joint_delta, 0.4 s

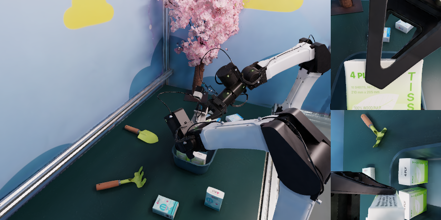R joints 38 83 60 -15 -14 55, 312 -16 187, 45 65 -60, 1 -68 -73, 19. L joints -23 97 62 -13 56 42, 308 19 157, 1 -91 -42, -100 -2 2, 54. Camera 157 611 651, 38 -74 -56, -89 -46 0

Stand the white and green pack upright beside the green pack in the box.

R503506510480512491497 L545476514383528583515
